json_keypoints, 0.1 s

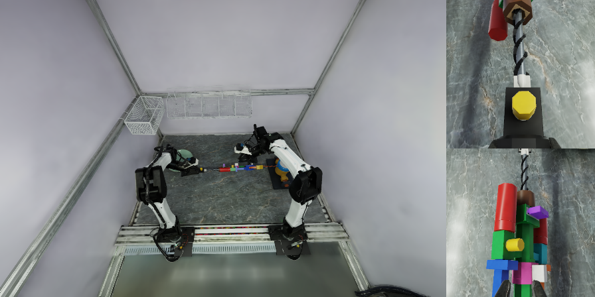R 344 -64 209, -2 71 -70, 100 4 1, 16. L 336 209 109, 3 -81 -58, -100 -2 -3, 30. Camera -108 38 889, 62 0 -78, -2 -100 -1
{"right": {"points": [346.5, -149.0, 293.6, 326.0, -64.2, 209.2, 362.4, -62.9, 209.6]}, "left": {"points": [331.6, 306.3, 178.3, 310.4, 208.3, 107.8, 360.8, 209.1, 109.5]}}

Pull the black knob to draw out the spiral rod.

{"right": {"points": [346.5, -149.0, 293.6, 326.2, -64.2, 209.2, 362.2, -62.9, 209.6]}, "left": {"points": [332.4, 327.2, 171.1, 324.2, 233.9, 95.4, 344.2, 234.5, 95.1]}}
